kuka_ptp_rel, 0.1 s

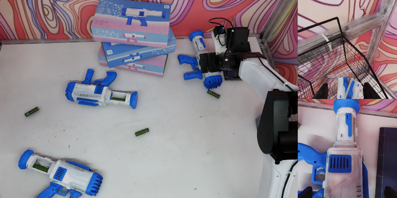R joints 1 128 98 -20 -6 -7, 579 -283 80, 63 10 -77, 16 -99 0, 92. L joints 8 123 141 -50 -43 -23, 525 497 380, 51 77 -38, 83 -55 -1, 47. Camera 20 -17 795, 49 -3 -87, -3 -100 2

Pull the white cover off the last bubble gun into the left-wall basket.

R: PTP_REL {A1 0.11, A2 1.00, A3 0.26, A4 0.66, A5 0.07, A6 0.09}
R: GRIP(92.6)
L: PTP_REL {A1 -1.10, A2 -1.41, A3 -1.61, A4 -0.20, A5 -0.98, A6 -0.87}
L: GRIP(48.0)
